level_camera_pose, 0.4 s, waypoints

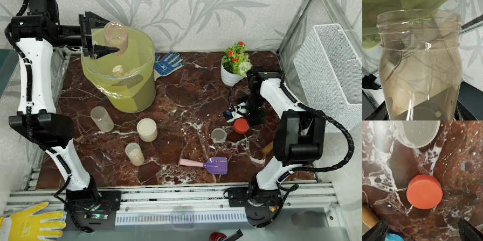R 277 805 435, 0 100 -1, -29 1 96, 87. L -202 479 537, 93 26 27, -13 -45 88, 70. Camera 887, 1 89 46, 100 -1 0
R569701359500600499471501596087 L450620384593526527487455588070

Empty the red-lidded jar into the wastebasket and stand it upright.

R569701359500600499471501596088 L450620384593526527488451586030
